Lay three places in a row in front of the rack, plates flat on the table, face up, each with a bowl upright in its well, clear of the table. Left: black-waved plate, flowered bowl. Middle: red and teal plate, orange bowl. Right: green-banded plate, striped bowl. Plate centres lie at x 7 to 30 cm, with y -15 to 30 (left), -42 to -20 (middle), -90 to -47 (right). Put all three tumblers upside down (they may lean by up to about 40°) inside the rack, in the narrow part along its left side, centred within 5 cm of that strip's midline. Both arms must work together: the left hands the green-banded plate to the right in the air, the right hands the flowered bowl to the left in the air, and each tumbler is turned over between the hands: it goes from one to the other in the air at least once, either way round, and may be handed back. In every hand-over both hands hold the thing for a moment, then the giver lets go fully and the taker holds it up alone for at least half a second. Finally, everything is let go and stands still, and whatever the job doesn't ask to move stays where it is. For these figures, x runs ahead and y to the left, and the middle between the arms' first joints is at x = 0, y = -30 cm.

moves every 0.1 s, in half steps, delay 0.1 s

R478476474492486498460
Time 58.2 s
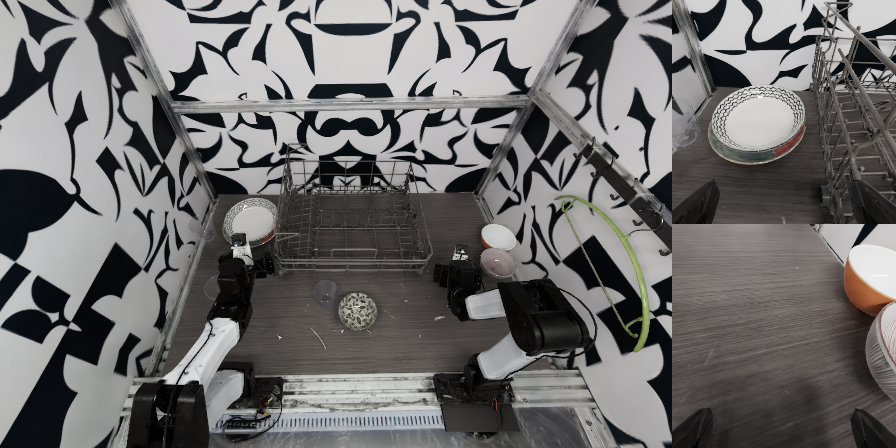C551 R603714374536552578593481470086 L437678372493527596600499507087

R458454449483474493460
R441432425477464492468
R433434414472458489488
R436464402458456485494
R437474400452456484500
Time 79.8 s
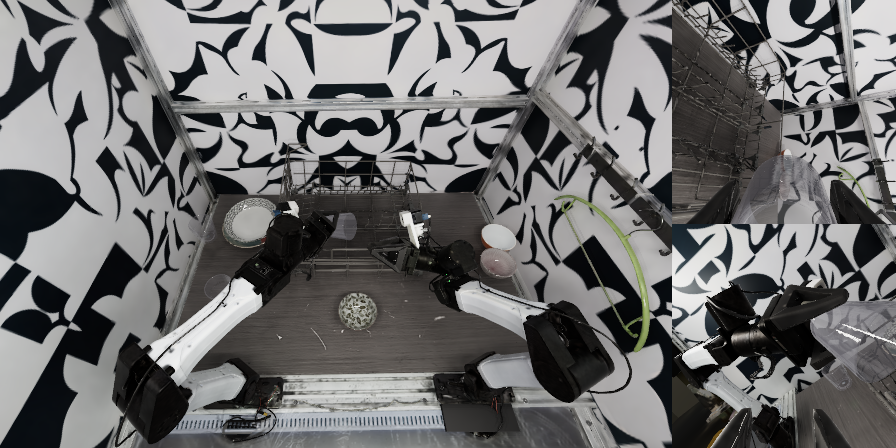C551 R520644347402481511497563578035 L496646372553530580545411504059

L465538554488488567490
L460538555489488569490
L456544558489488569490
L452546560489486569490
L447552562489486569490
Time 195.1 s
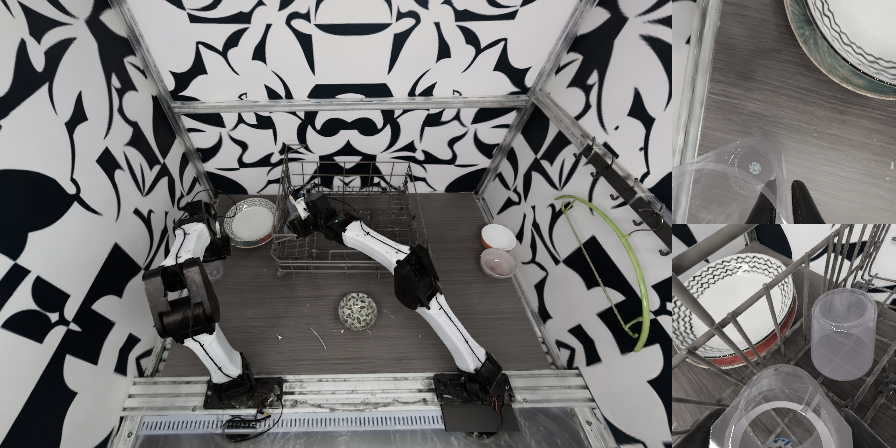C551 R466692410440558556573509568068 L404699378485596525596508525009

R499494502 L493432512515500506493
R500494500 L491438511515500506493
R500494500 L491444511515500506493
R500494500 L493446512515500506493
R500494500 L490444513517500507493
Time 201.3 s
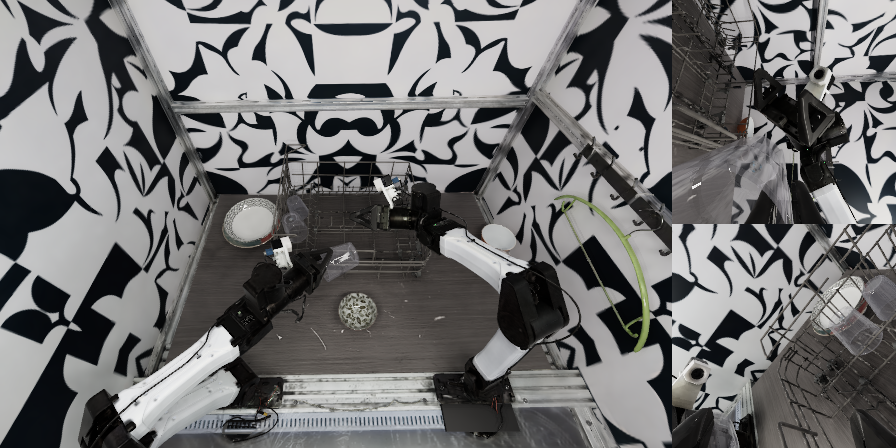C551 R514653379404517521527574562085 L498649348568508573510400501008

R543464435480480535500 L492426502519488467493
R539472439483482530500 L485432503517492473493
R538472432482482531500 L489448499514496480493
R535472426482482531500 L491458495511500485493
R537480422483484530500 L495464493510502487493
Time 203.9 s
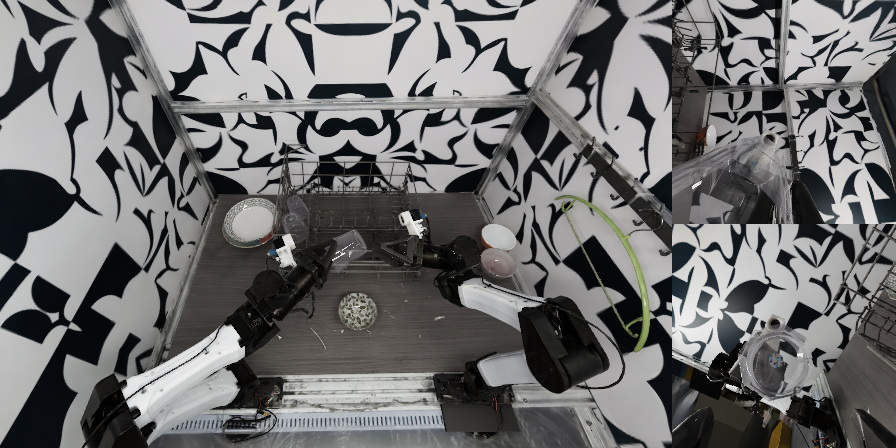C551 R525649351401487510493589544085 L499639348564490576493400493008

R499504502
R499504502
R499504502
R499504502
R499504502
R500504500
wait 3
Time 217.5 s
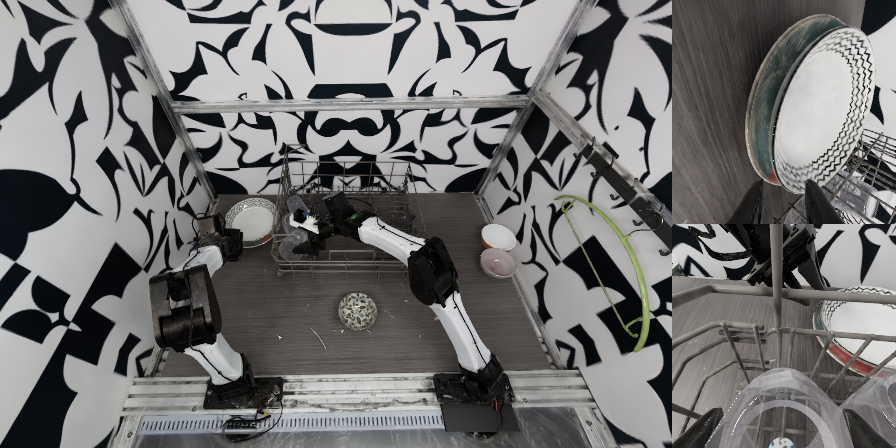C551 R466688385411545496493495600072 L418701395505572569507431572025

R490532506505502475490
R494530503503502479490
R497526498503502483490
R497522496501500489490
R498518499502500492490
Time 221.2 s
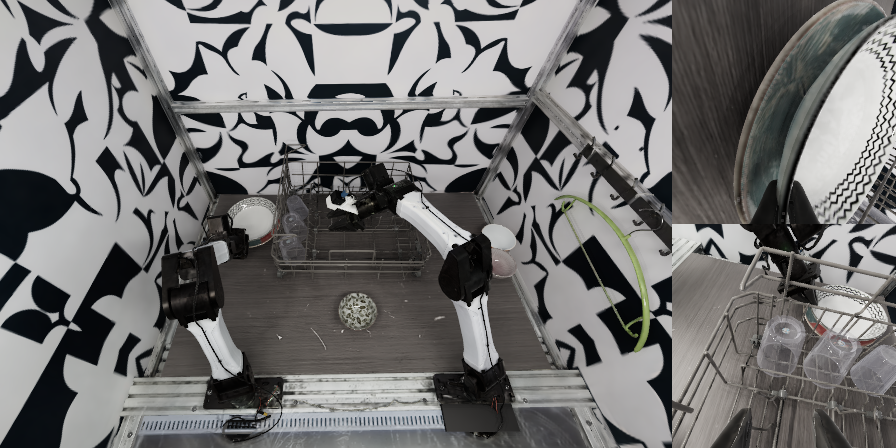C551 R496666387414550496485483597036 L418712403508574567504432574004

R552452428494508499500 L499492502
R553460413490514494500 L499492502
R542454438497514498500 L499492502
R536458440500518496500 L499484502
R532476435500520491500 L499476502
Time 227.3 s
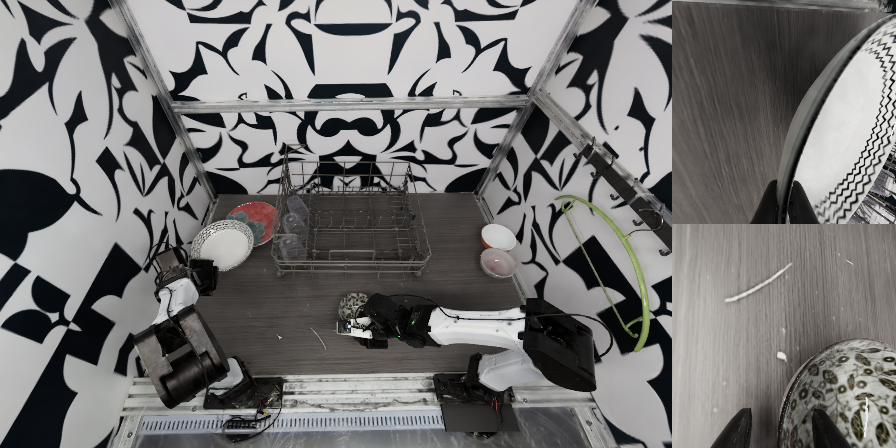C551 R514712323447582523500473596036 L404700363503575566506434575004

R491516504 L514500425497514496497
R495508502 L516502422496514495497
R497508501 L515504408497514494497
R500510500 L519504421497514494497
R501510498499498497476 L524504424498516492497
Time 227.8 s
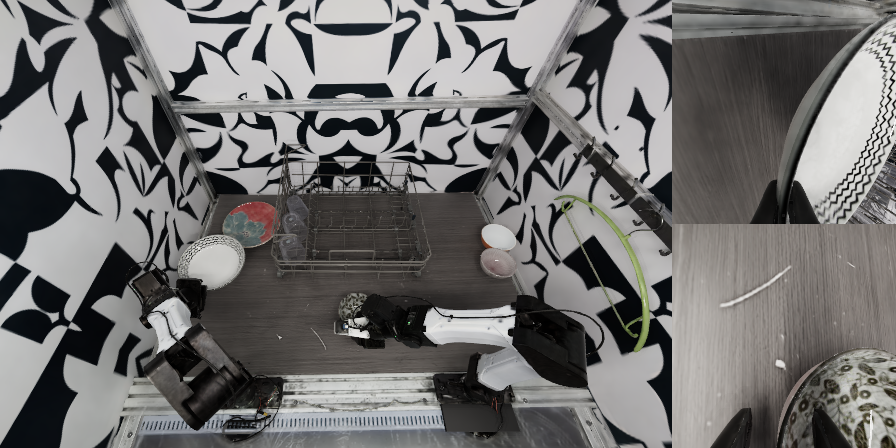C551 R512714323446581523500473596036 L399700347499577564508436577004

R501510498499498497476 L528504422497518489497
R501506498499498497487 L531506412498518487497
L534504427499518486497
L539504430502520485497
L545502429503520483497
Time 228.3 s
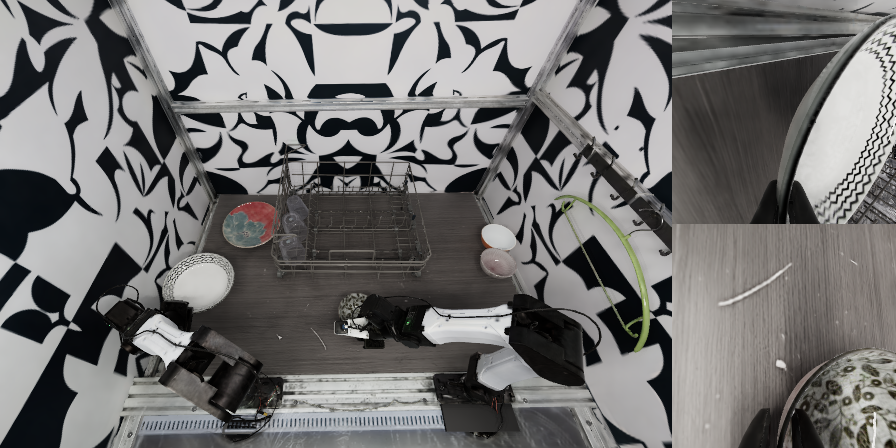C551 R512714323447581523500473596012 L394701331496579561510440579004

L545498440505520482497
L542500437505518482497
L542498438506520481497
L543492456510518478497
R501500498500500500488 L540492458511516481497
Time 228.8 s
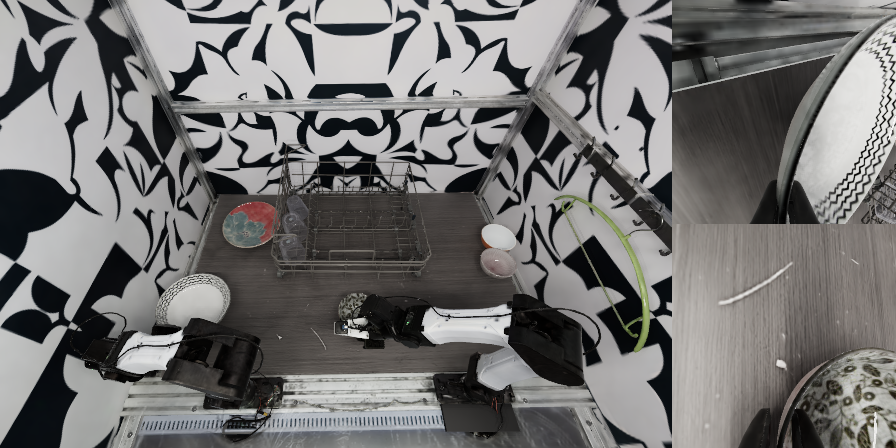C551 R512715323447582523500473596012 L392704315497582557512444582004

R501500498500500500488 L541496459513516482497
R501500498500500500492 L546512471513514477497
R501500498500500500492 L548522488514512478497
R501486498500500500492 L549524507514512478497
R501472498 L554528514515508477497
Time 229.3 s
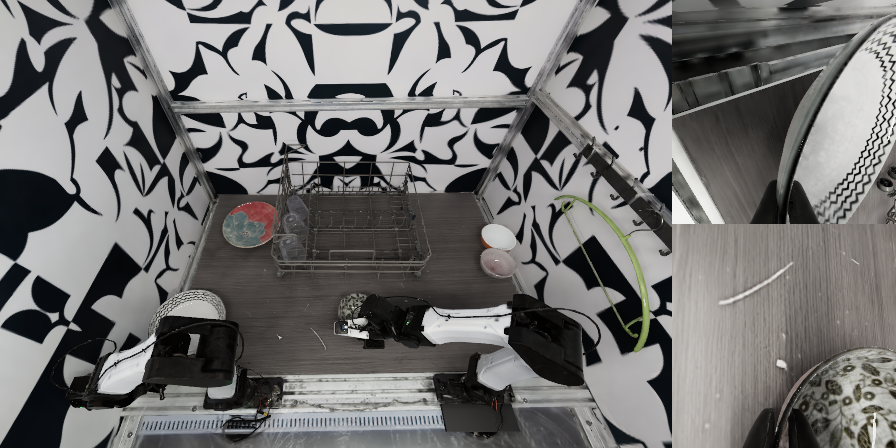C551 R512715323447582523499473596008 L389708305496583556518446582004

R501450498 L555528517515504474497
R500432500 L554522519515502474497
R493422505502500505492 L553514520515502474497
R482418511506502510492 L555514517511502472497
R481424513506502510492 L554514514509502471497
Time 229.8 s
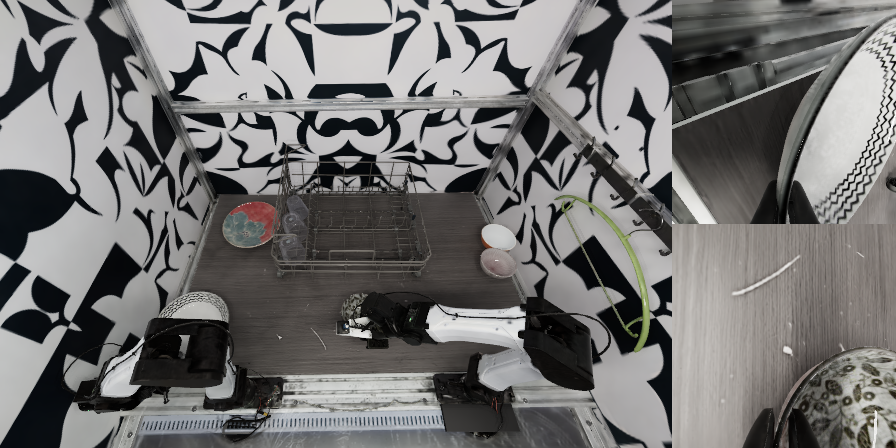C551 R515710321451585520497476597008 L389713305497581558520443580004

R484434512506502510492 L556514511507502472497
R487440511508502511492 L556514511507502472497
R484440512507502513492 L557512509506502473497
R481438513508502514492 L558514507504502472497
R478436515508502514492 L558514507504502472497
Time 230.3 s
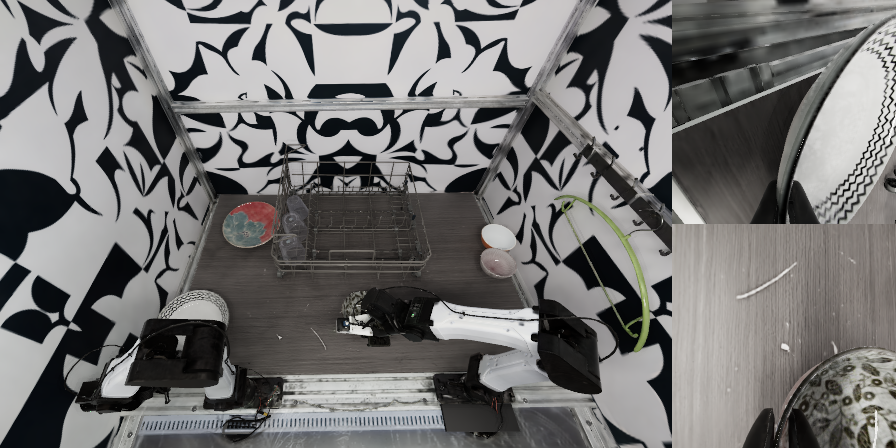C551 R515706321453586519497477597008 L389714306497580560521442579004

R478434515509502517492 L556514506502502471497
R478440515509502517492 L557514505502502471497
R480448516509502517492 L557514505502502471497
R478452515509502517492 L557512505501502470497
R478452515509502517492 L557512505501502470497
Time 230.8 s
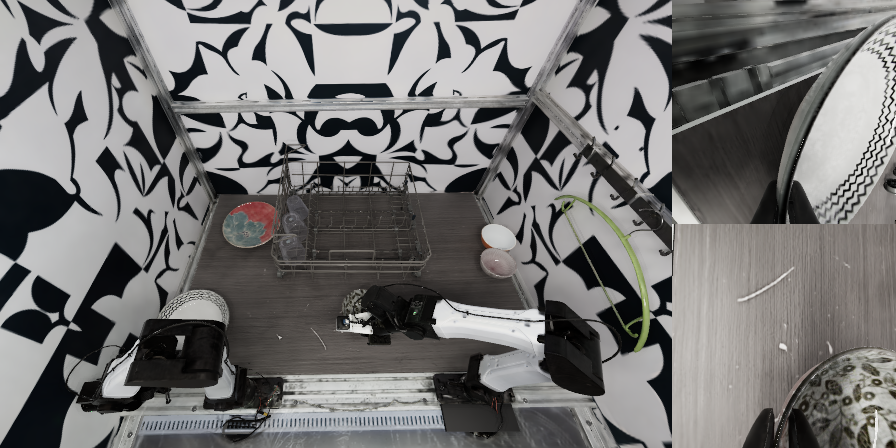C551 R515703321453586519497477597008 L389714307497579561521441578004

R478452515509502517492 L555510504501502470497
R477452517509502517492 L550508501500502475497
R478456515508502514492 L546506500498502478497
R484470512506502510492 L538502501498504483497
R491486508503500506492 L528498500498502487497
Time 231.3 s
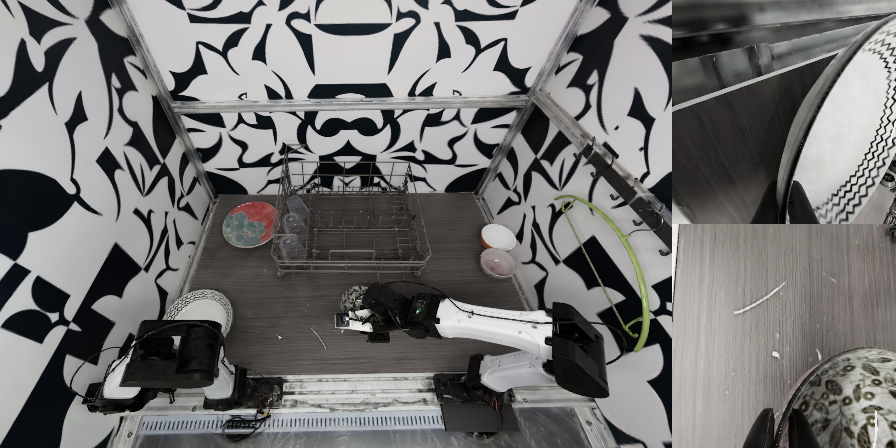C551 R513698322449583521498475597008 L393716307503579561516439578004

R497498505 L516496500500502491497
R496500503 L509496500
L503496502
L498494503
L494494503
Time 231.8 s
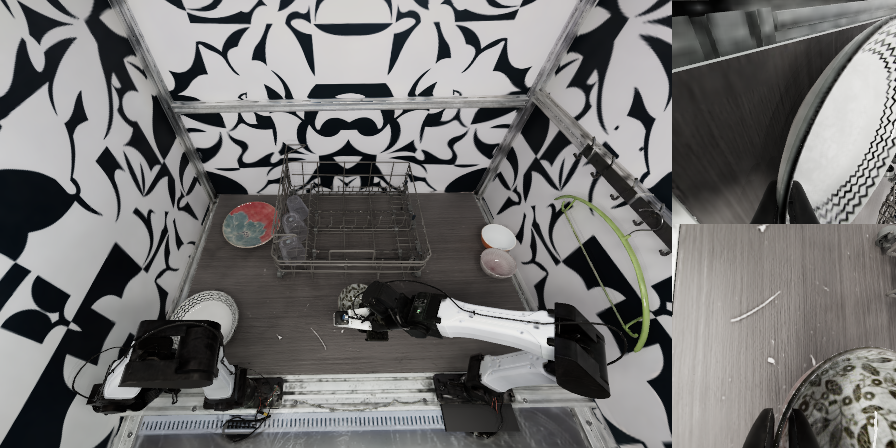C551 R512697323447582522499474596008 L397717306508579560514439578004

R503504499 L494494503
R503504499 L494494503
R503506499 L494494503
R503506499 L494494503
R503506499 L494494503
R503506499 L495494504
R503504499 L494496503
R503504499 L495496504
R503504499 L495496504
R503504499 L496496503
L496496503
L496496503
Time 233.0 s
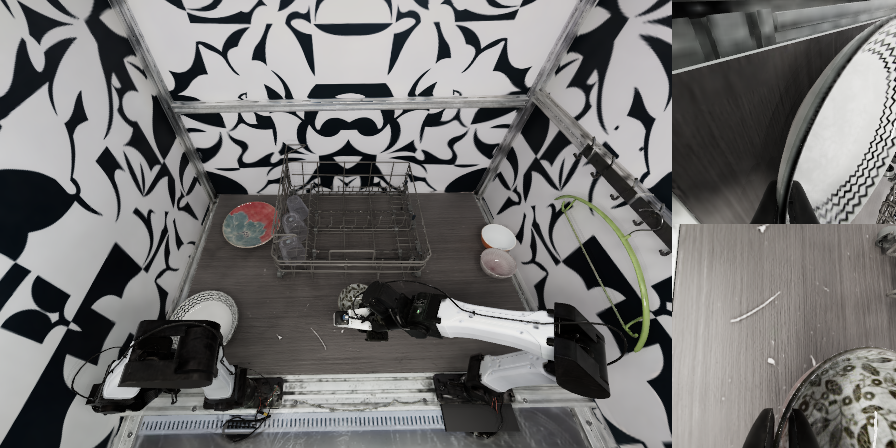C551 R512697323447582522499474596008 L396716306508579560514439578004

L498498503
L498498503
R488494498501486498492 L498500503
R472488496501470498492 L498504503
R460480494501458498492 L498504503502498501521
R451474493501450498492 L498504503502498501521
R450470488503446499492 L501506498497500501516
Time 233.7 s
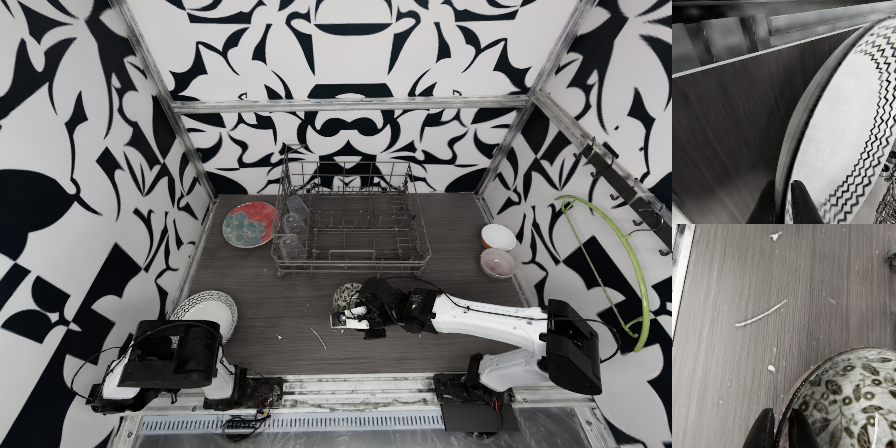C551 R509696323445582516487473595008 L396716308507577563514437576016

R454474483501444498492 L501512489491500500500
R459478479499444497492 L502514488488500500500
R462480478498444495492 L502514488488500500500
R463480477497444494492 L501492473490500501500
R463480477497444494492 L500468459491502500500
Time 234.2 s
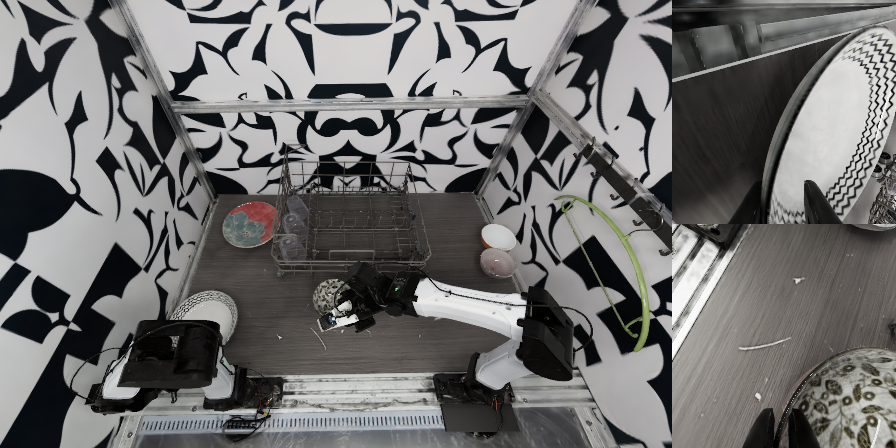C551 R499691323442581500458470586008 L395715308506576564514436575024

R466482474496442495492 L502442451491504500500
R469484473494442494492 L505426450493506501500
R475488472494448494492 L532426484491516500500
R480488470492452493492 L553428516488524498500
R487490470492456493492 L563432540485528498500
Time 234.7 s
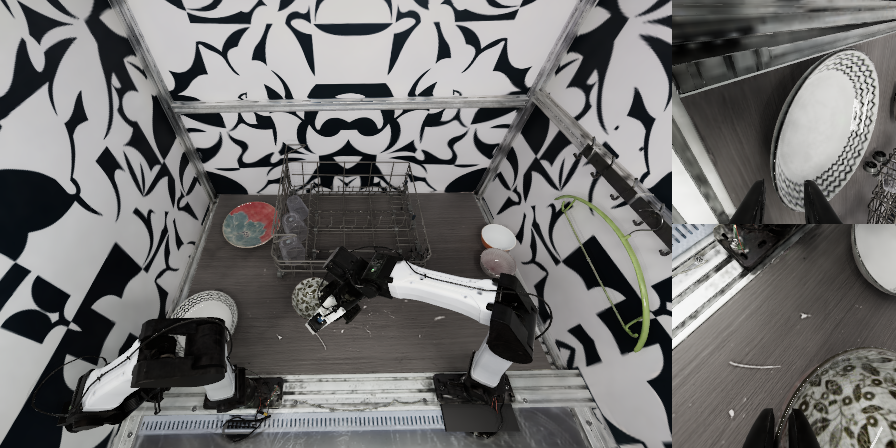C551 R489687323445582484434468568008 L392704301502579561517440578024

R488490468491458492492 L562436549485526498500
R488492468491460492492 L557442546483522497500
R489494466490462490492 L554448547482518499500
R496498466489470491492 L541462530483510497500
R506502469489480491492 L544464525486512501517
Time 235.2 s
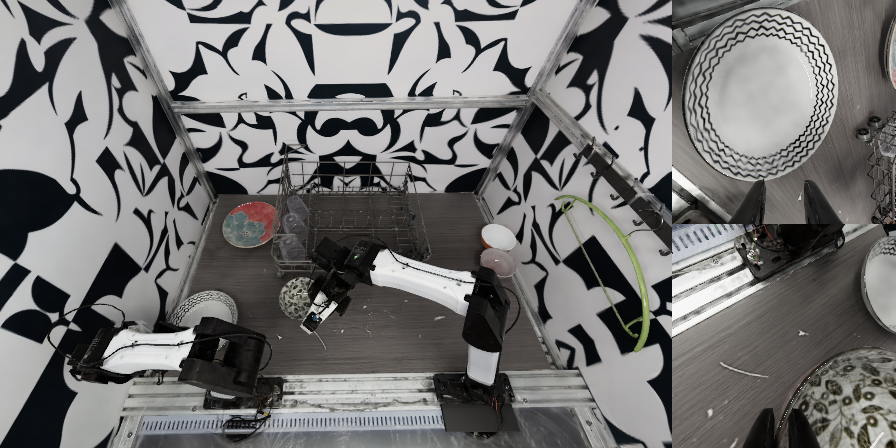C551 R483684323450583475421467551008 L402691314510583554538446575024

R514504467487486490492 L549464523486514504517
R510502469486490492492 L554460526486520508509
R507500472488492493492 L563458522489524515500
R504502472488494493492 L567460512491526516500
R504502477490496494492 L555472504492520514500
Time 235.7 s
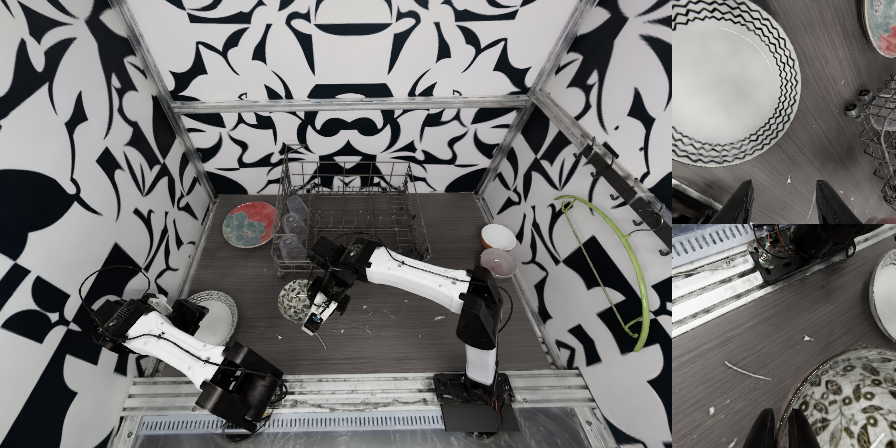C551 R484684322453583471417470547008 L413682321513586550554452569040

R504502484493498496492 L558476496497520514500
R504502493 L562480491499524518500
R501500498 L553484491500520516500
L557484488502522517500
L559486489502522517500
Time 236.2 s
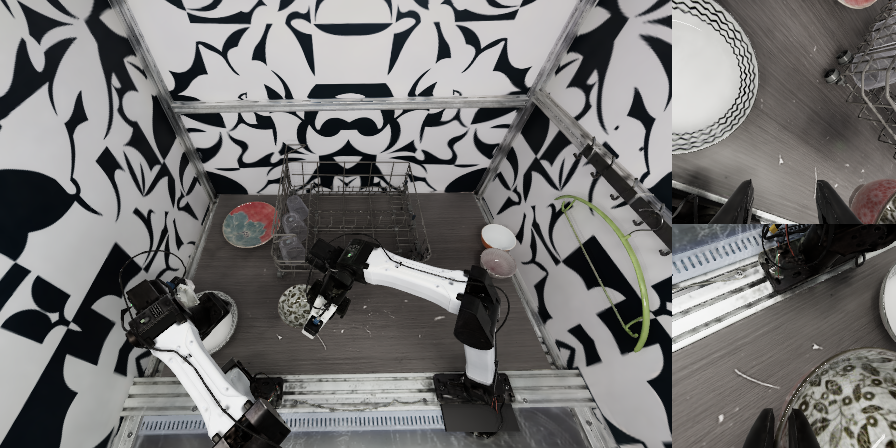C551 R485684319455583467416473547008 L428676322514585550571456554040

L546490491500518516500
L548488492504516518500
L546484496506516522500
L537484503509512521500
L529480509512504520500
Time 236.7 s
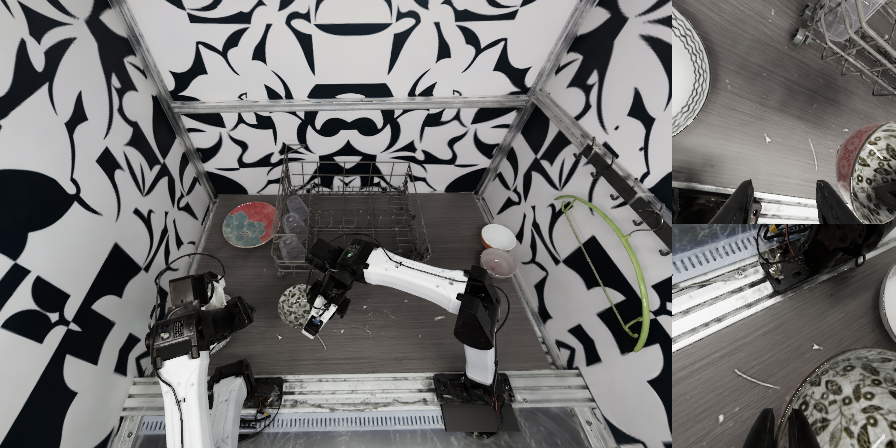C551 R485684319455583467416473547008 L445674319522586547587461531040

L520476518516496520500
L527472522519500520500
L508472527520490514500
L500474532519484511500
L501476531517486510500
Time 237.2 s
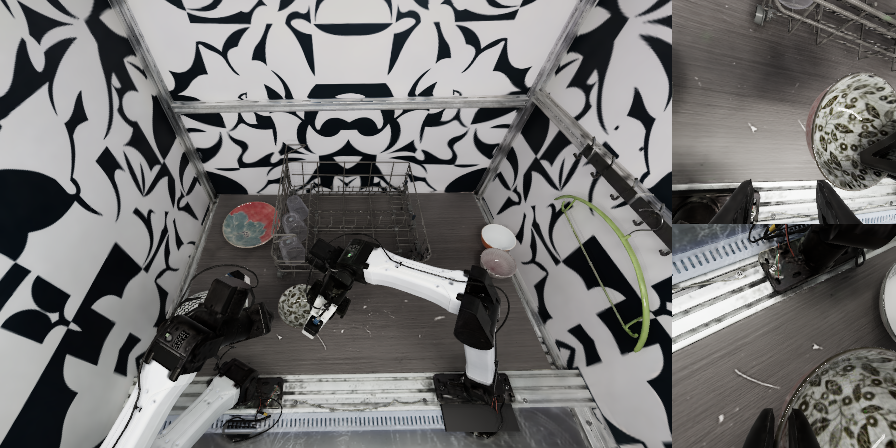C551 R485684319455583467416473547008 L454672316523586546593467516040

L513478526516496512500
L512478527516494509500
L507478529517492507500
L505478528515492506500
L509478525515496506500
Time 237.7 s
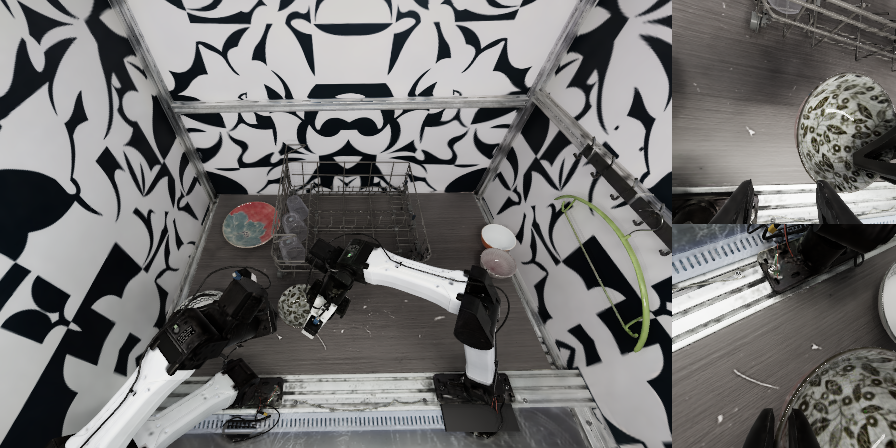C551 R484684319455583467416473547008 L457671317520586547595471512040

L511478525515498506500
L510482524515498506500
L503482523514494503500
L498482524514492503500
L496482523513492501500
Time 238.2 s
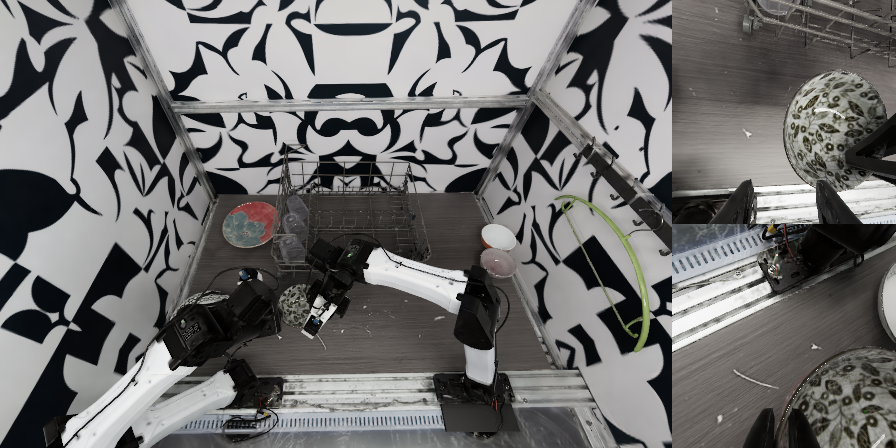C551 R484684319455583467416473547008 L460670317520586547596473509040

L496484523512492502500
L497486521512494502500
L497486521512494502500
L499488518511496501500
L499490513507496499500
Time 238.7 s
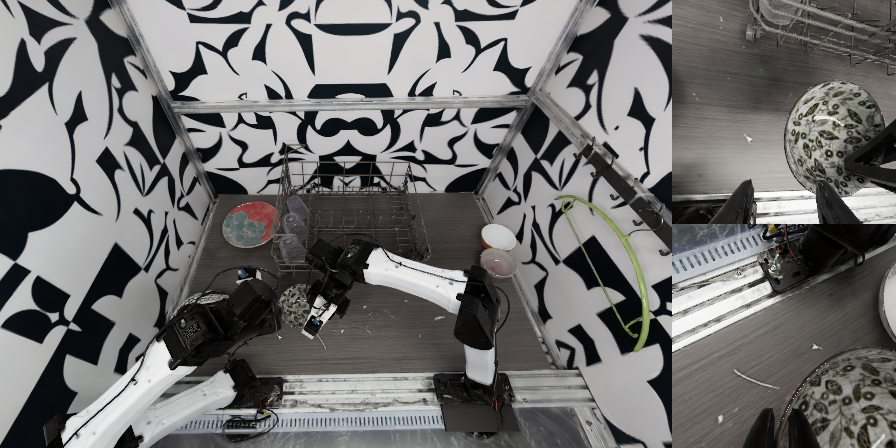C551 R484684319455583467416473547008 L459669319518584550596474510040

L501494507
L501498503
hold
hold
hold
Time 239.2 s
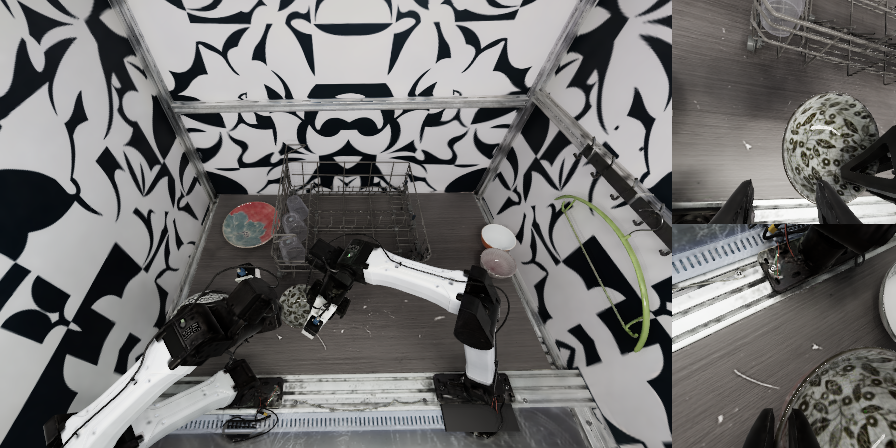C551 R484684319455583467416473547008 L459668320517583553596473511040

L503518506
L509534517
L513550521
L517558523
L520554522498506499500
L520548521499508497500
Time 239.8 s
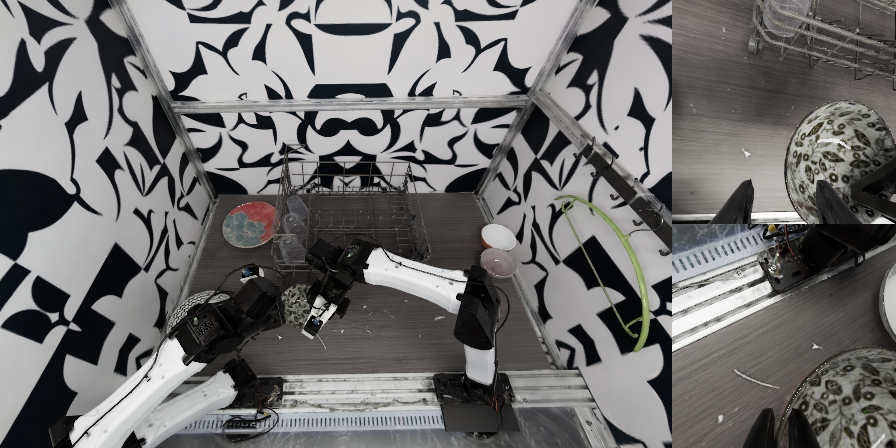C551 R484684319455583467416473547008 L460674324515583554596474513040

L517534514499508497500
L516530512499508497500
L515528511498506499500
L511532509496506500500
L507528504496506500500
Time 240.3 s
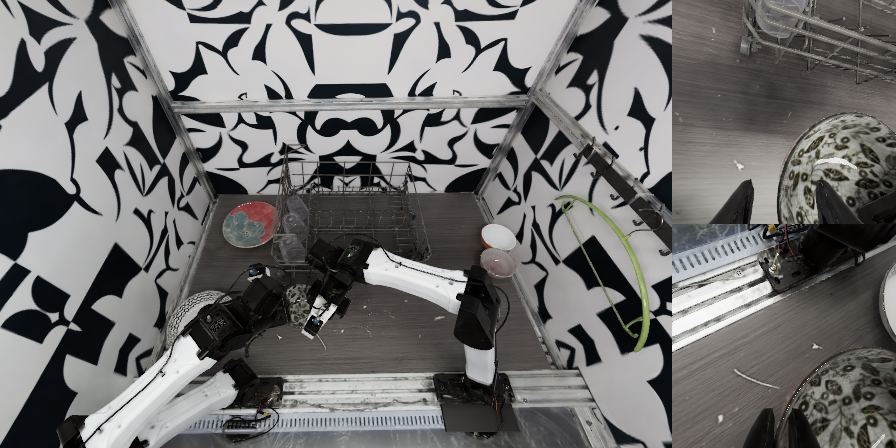C551 R484684319455583467416473547008 L463679327516582555596473512040

L505524503497506498500
L505526503497506498500
L507528504496506500500
L507528504497506501500
L507524499497506501500
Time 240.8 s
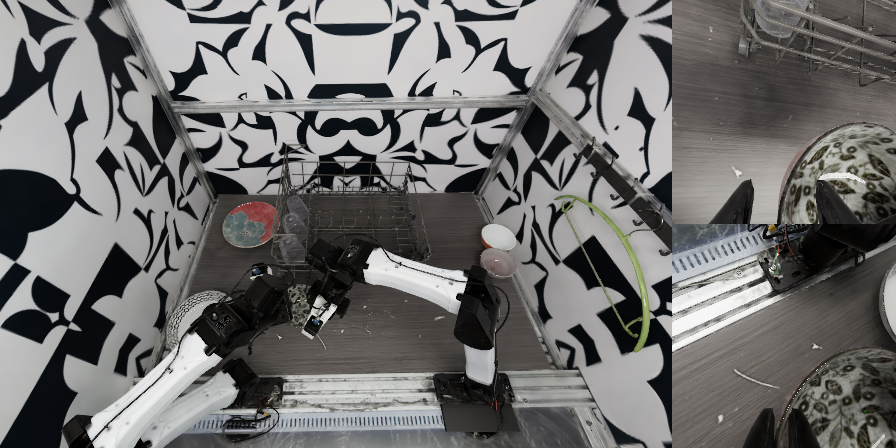C551 R484684319455583467416473547008 L463682329516582555596473512040

L504520497496506500500
L503516495496504500500
L503514495496504500472
L503514495496504500472
L501514494496504500485
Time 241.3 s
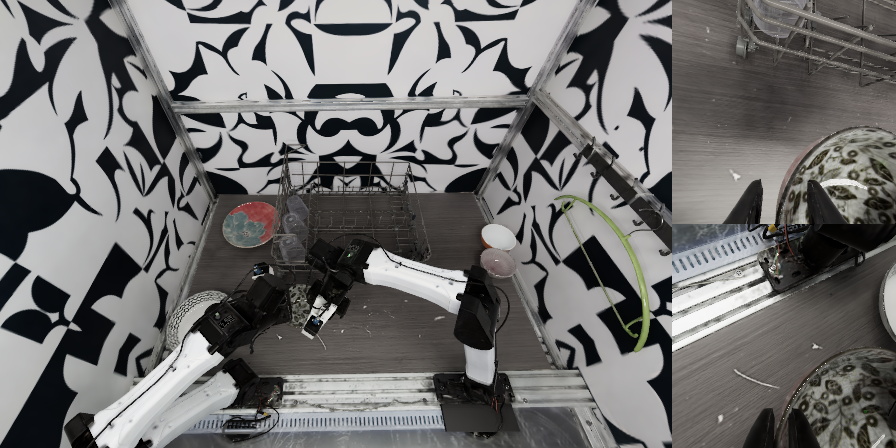C551 R484684319455583467416473547008 L463683330517582555596473511020

L501514494
L500510496
L501504498
L500500500500502500488
L500500500500500500488
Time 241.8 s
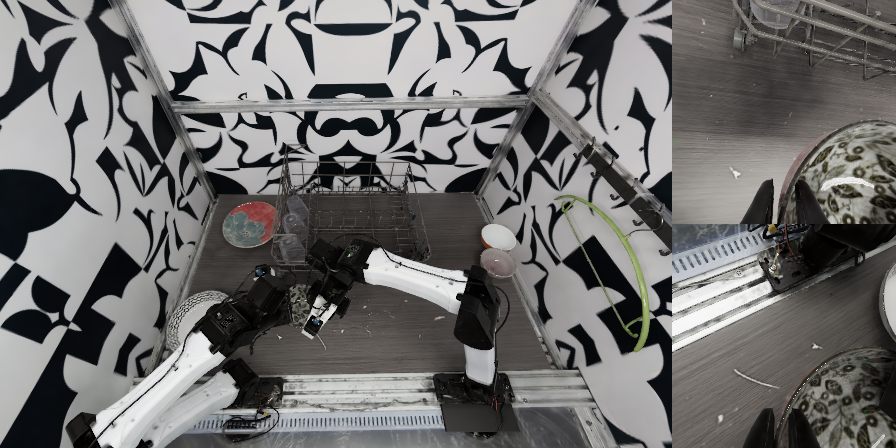C551 R484684319455583467416473547008 L464684329518583553596473510011

L498500499500500500492
L500500500500498500492
L500500500500498500492
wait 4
R500500500500500500528
R500500500500500500528
R501498498498500499521
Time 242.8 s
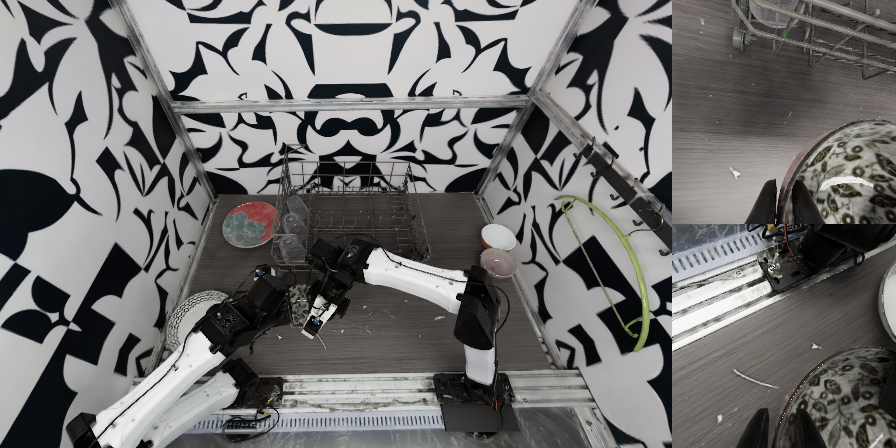C551 R484684319455583467416473547024 L464685329518583552596474510009

R504500497 L498494503
R504500497 L500492504
R504500497 L501492503
R518476508 L503492504
R531452518 L503492504
R541430525 L503494504
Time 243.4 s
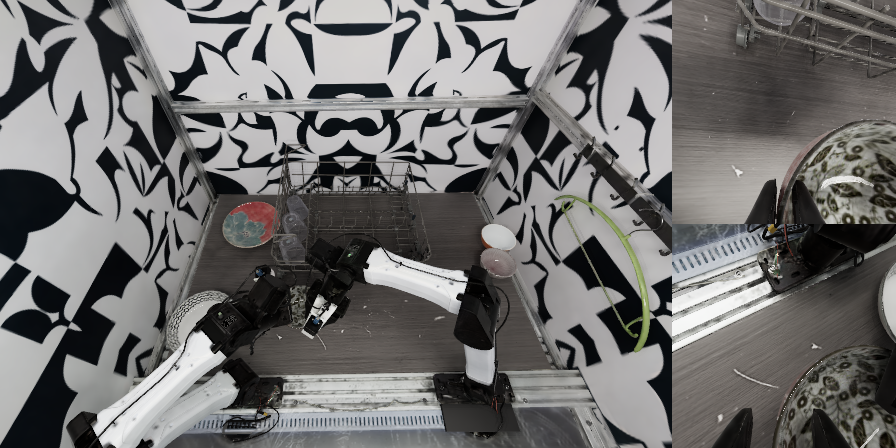C551 R485683319455583467416473547035 L463685329517584552596474511009

R549420532 L503494502
R542446519 L473498503503496499492
R531474502496496495500 L442504504501488498492
R522500489494496494500 L419514501497484501492
R514506492496496495500 L446518490495496502492
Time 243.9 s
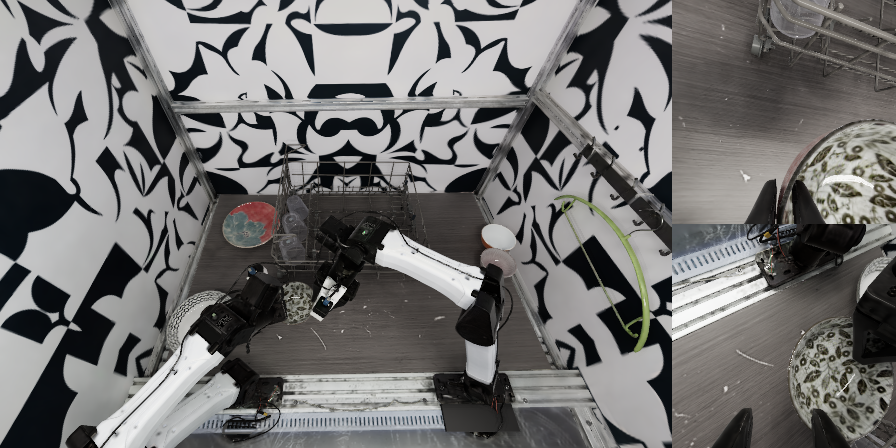C551 R490671324454583468416471547035 L457684331513582555595473518009

R507504495 L452528482491504504492
R506504497 L452532484490504501492
R504502497 L430532486488498500492
L457524487491504500492
L467522489492510498492
